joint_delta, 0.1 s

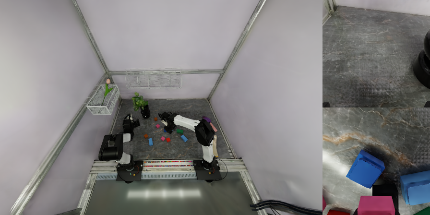R joints 45 117 87 -55 2 6, 290 -21 55, 10 5 -99, 62 -78 2, 30. L joints 3 86 22 38 -5 -3, 383 338 93, 89 13 -44, 16 -99 3, 94. Camera -117 55 900, 63 0 -78, -1 -100 0

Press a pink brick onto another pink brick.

R556468497496496484486
